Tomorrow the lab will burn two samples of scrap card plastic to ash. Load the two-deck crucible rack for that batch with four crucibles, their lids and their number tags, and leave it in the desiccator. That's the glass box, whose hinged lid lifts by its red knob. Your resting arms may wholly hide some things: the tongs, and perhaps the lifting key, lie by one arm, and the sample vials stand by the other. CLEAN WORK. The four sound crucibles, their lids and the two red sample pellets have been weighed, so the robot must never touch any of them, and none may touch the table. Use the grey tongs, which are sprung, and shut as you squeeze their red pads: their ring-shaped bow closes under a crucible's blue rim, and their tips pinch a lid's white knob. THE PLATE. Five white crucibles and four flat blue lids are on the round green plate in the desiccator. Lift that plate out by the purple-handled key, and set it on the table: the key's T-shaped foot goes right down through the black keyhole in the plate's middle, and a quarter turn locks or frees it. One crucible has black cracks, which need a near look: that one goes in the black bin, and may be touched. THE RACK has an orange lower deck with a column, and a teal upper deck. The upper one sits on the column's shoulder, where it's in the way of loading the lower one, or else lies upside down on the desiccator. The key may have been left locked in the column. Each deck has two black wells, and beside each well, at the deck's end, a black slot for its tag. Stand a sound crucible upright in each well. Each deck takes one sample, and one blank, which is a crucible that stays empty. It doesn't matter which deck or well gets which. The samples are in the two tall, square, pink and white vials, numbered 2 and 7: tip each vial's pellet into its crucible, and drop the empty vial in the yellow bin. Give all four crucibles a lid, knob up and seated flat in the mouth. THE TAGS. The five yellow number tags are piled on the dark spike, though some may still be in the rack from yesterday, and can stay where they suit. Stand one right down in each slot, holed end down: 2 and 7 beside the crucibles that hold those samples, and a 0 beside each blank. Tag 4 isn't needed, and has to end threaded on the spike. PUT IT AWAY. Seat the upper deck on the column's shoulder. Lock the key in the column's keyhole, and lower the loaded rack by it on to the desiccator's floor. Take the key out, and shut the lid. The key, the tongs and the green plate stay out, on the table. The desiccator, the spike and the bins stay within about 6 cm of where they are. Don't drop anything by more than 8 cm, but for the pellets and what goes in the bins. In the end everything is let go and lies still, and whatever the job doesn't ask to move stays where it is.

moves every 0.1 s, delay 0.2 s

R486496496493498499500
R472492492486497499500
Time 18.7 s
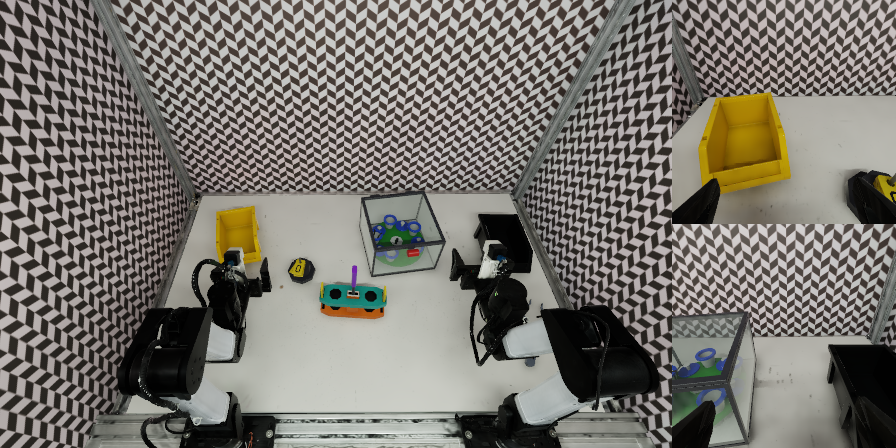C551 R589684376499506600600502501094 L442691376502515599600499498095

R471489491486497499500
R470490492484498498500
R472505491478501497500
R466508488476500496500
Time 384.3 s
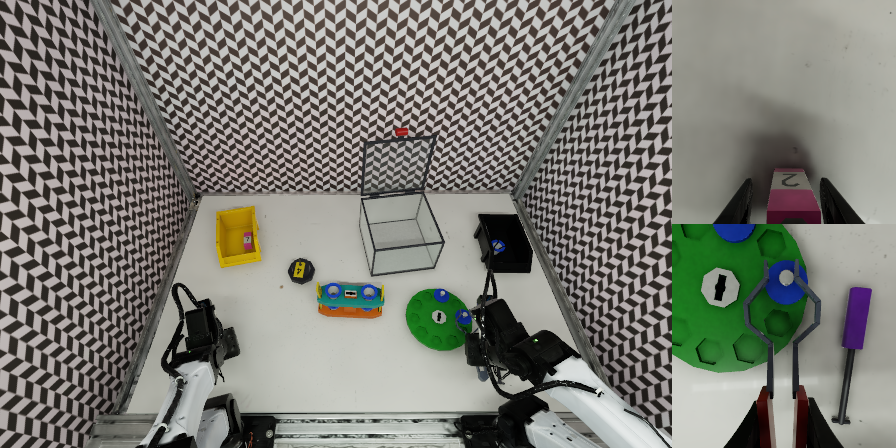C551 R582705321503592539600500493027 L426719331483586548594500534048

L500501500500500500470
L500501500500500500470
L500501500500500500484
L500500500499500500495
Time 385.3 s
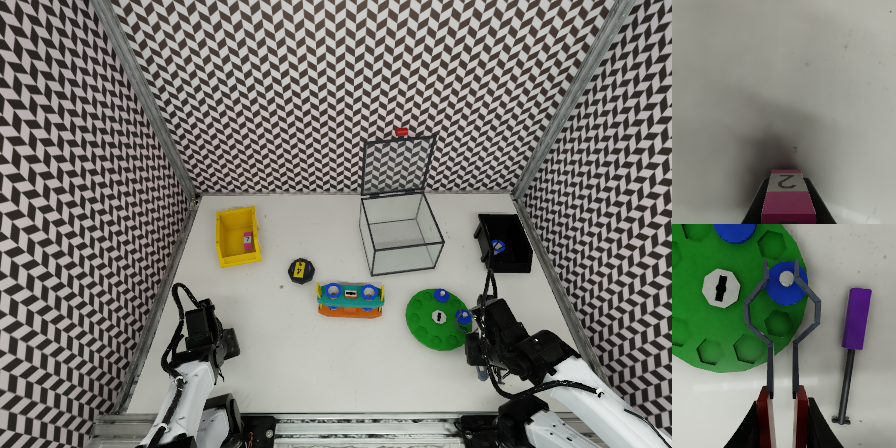C551 R582705321503592539600500493027 L426718331483586547594500534023

L496431515498505500500
L494439519496507499500
L491463526495508499500
L491484531494510499500
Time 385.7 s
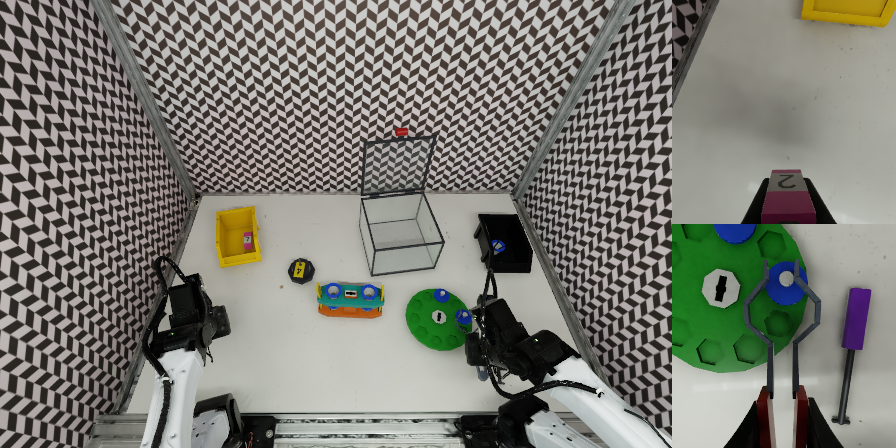C551 R582705321503592539600500493027 L425695338483583553595500531023

L492496534496511499500
L494493527500508500500
L492495532504508501500
L491501536505508501500
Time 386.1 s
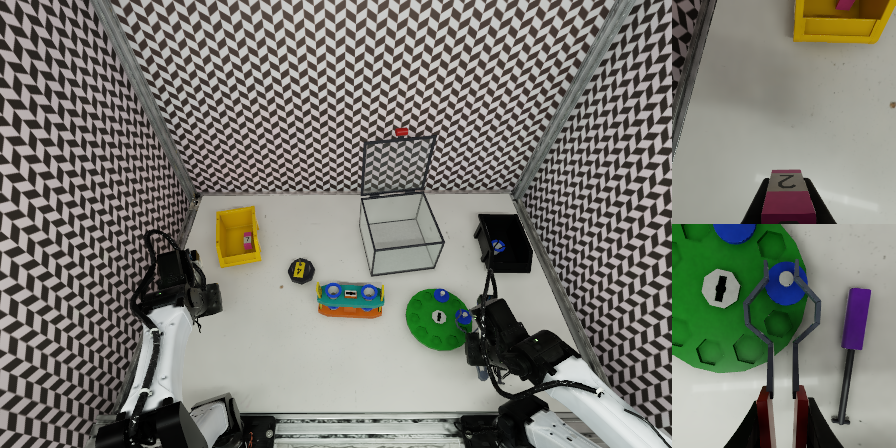C551 R582705321503592539600500493027 L422692347489588546597501523023

L488508543505508501500
L489504537505506501500
L489505536507506501500
L489508537508506502500
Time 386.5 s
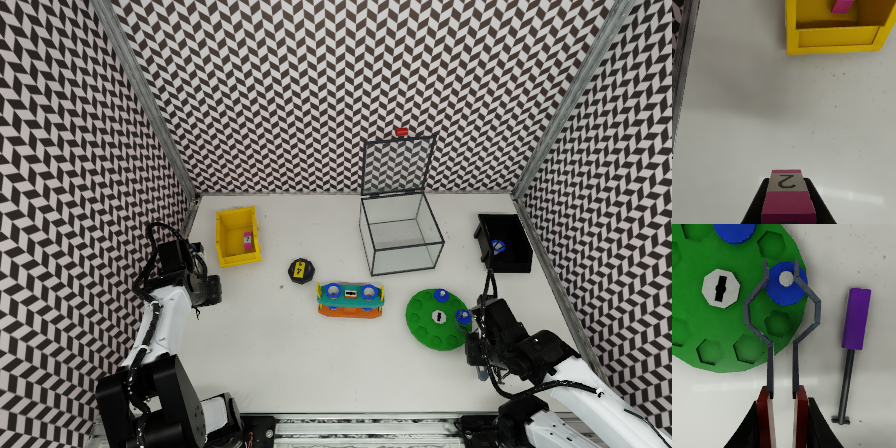C551 R582705321503592539600500493027 L420697355493589544599500516023

L488517540507507501500
L491513533506506501500
L491512529507505501500
L492509526508504502500
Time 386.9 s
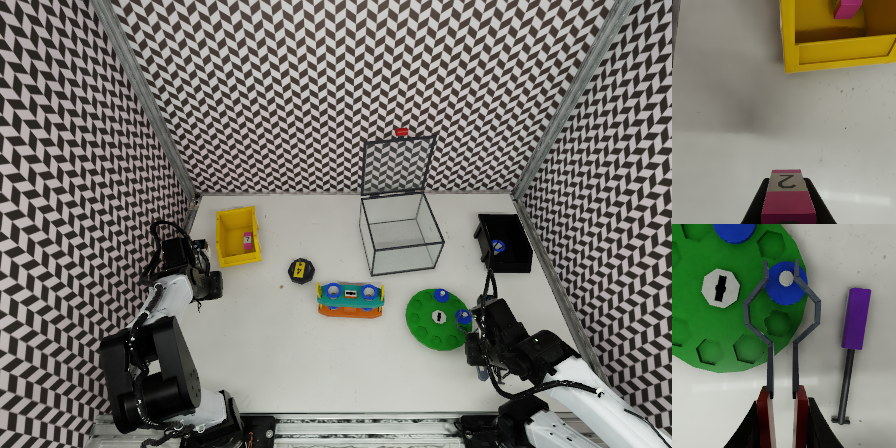C551 R582705321503592539600500493027 L418705362496589545599499511023

L493513524507504502500
L494516518505503501500
L496515513504503500500
L496512510503502500500
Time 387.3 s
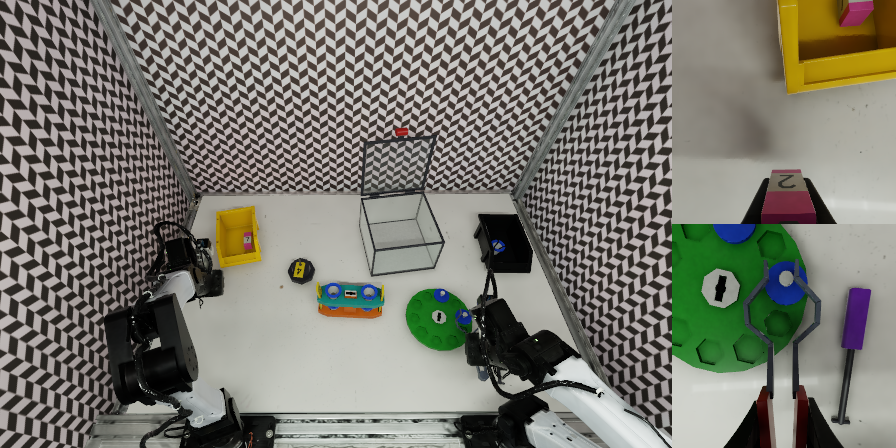C551 R582705321503592539600500493027 L416711368497588548600500506023

L497507509503502500500
L498506507
L498507504
L499509503
